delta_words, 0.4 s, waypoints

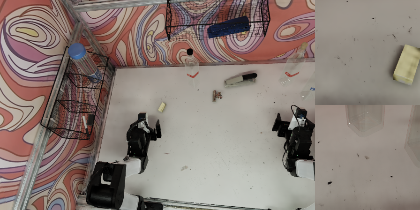R 362 979 384, 22 36 91, 97 1 -24, 93. L -253 983 418, 5 42 90, 100 5 -8, 93. Camera 1064, -19 88 45, 98 21 0

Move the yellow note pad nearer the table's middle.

L right 9 away 16 tipnear 10 cw 5 tipleft 3 close 13
